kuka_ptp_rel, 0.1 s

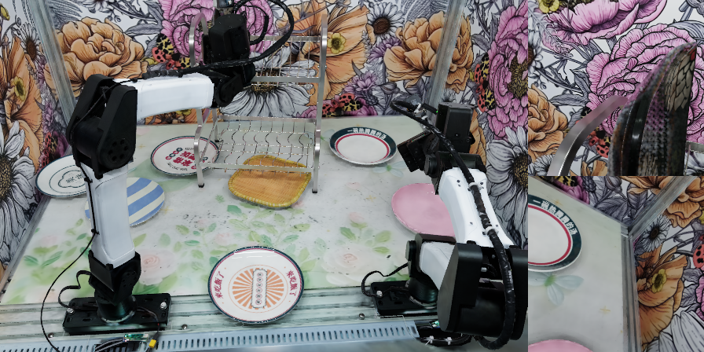R joints -12 29 28 -18 0 -35, 257 -364 232, 92 -21 -33, 0 -84 54, 93. L joints -42 99 83 27 -57 11, 446 95 415, 96 28 11, 28 -96 -3, 9. Camera -556 42 763, 79 -4 -61, -6 -100 -1

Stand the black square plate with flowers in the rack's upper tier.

L: PTP_REL {A1 0.00, A2 0.02, A3 -0.51, A4 0.53, A5 -0.01, A6 0.01}
L: GRIP(0.0)
